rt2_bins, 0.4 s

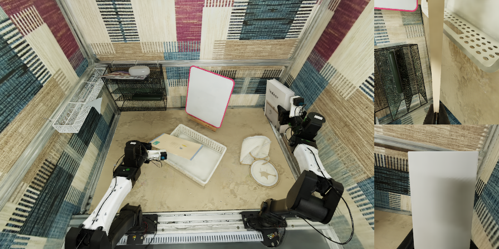R 438 -434 322, 100 4 -4, 4 -98 19, 44. L 327 250 171, 85 -17 -50, -49 13 -86, 4. Camera -111 59 880, 63 -1 -78, -3 -100 -1

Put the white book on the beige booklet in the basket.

0 118 153 139 112 141 128 254 136 93 128 134 132 110 255
